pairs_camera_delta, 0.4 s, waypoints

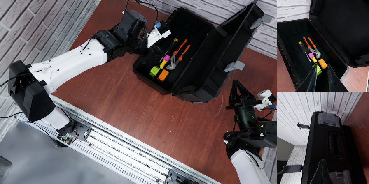R 354 -31 545, -13 -96 24, 0 24 97, 0. L 89 -160 606, 80 3 60, 30 85 -44, 23. Camera 754, -1 -22 -97

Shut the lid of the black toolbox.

R: position x=+0 y=+0 z=+0 | L: position x=-10 y=-27 z=-86 rotation rx=+10.1 ry=+23.6 rz=+8.7 grip=-9
